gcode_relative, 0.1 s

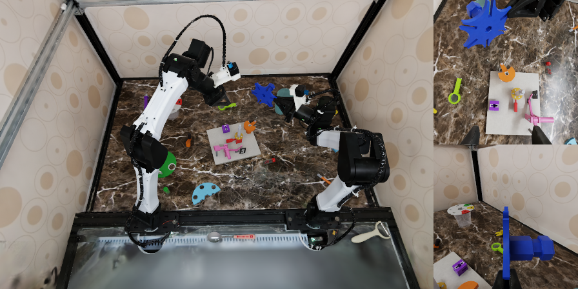R 424 -189 209, 64 77 -5, 77 -64 1, 6. L 384 18 279, 13 -63 -77, -97 -25 5, 50. Camera -150 43 923, 47 1 -88, -2 -100 -2

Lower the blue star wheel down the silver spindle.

T1 G91 G1 X-3.2 Y5.4 Z-0.4 A-2.8 B-3.0 C0.7 S0.0
T2 G91 G1 X0.0 Y0.0 Z0.0 A0.0 B0.0 C0.0 S48.3
